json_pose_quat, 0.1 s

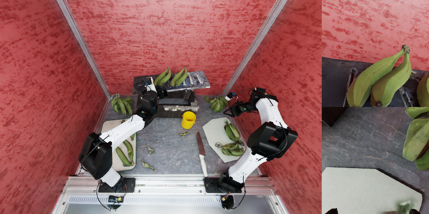R 420 -419 187, 43 33 -84, 60 -80 -1, 61. L 476 86 358, 100 -8 3, -9 -95 30, 90. Camera -51 59 797, 63 -1 -77, 0 -100 1
{"right": {"position": [0.420, -0.419, 0.187], "rotation": [0.092, -0.911, -0.303, -0.264], "gripper": 0.061}, "left": {"position": [0.476, 0.086, 0.358], "rotation": [0.138, 0.690, 0.078, 0.706], "gripper": 0.090}}

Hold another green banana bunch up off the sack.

{"right": {"position": [0.477, -0.424, 0.209], "rotation": [0.081, -0.906, -0.240, -0.338], "gripper": 0.062}}
